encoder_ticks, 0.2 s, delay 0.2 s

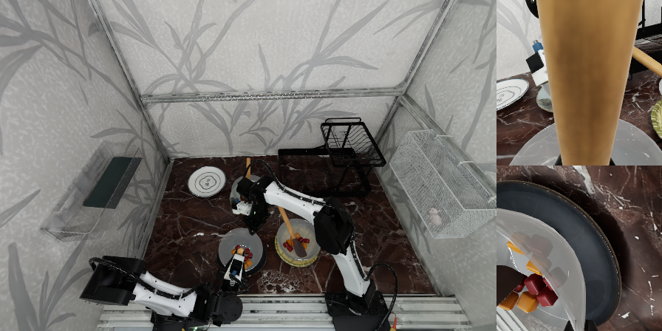R joints 47 124 107 -73 -20 -3, 241 43 91, -25 24 -94, 72 -60 -35, 6. L joints -99 66 10 34 -82 -12, 133 89 154, 96 -29 -5, -29 -94 -17, 17. Camera -132 36 904, 67 1 -75, -3 -100 -4
2587,3461,3265,1218,1818,2016,6,920,2800,2166,2432,1115,1908,17

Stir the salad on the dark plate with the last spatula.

2587,3461,3265,1218,1818,2014,2,994,2928,2229,2471,1106,1668,0
